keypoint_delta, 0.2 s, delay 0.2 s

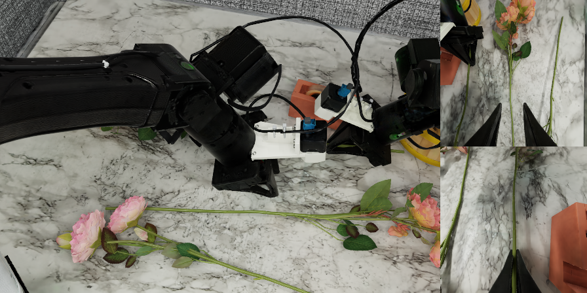R 187 680 505, -69 72 12, 15 -2 99, 4. L 68 589 381, 53 85 -1, -12 7 -99, 31. Camera 711, 0 80 60, 100 0 0

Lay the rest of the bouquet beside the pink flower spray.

R502513494498496495497499486 L500502500497500494499500503
